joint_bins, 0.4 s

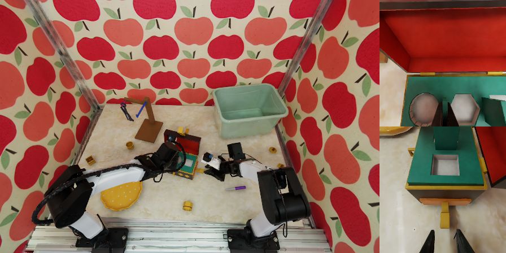R joints 10 93 38 -9 -45 -54, 283 -132 53, 19 74 -65, 97 -26 -2, 28. L joints -47 96 57 -11 -21 -22, 333 37 103, 66 -19 -73, -29 -96 -1, 5. Camera -87 -64 885, 61 2 -79, 1 -100 -1

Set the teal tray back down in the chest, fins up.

128 128 128 128 128 128 77 128 133 117 152 128 128 0
